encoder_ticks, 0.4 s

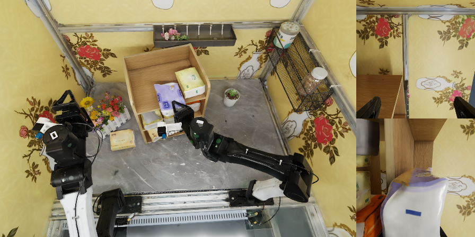R joints 59 82 63 14 31 -88, 315 33 351, 89 45 -8, 6 5 100, 36. L joints 10 44 69 -26 -1 -90, 263 357 473, 98 20 -2, 2 1 100, 88. Camera -107 47 977, 51 -3 -86, -5 -100 0
2716,2981,2762,2206,2404,1046,36,2159,2543,2833,1751,2032,1024,88

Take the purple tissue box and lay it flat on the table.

2736,2959,2752,2192,2423,1052,31,2159,2543,2833,1751,2032,1024,89
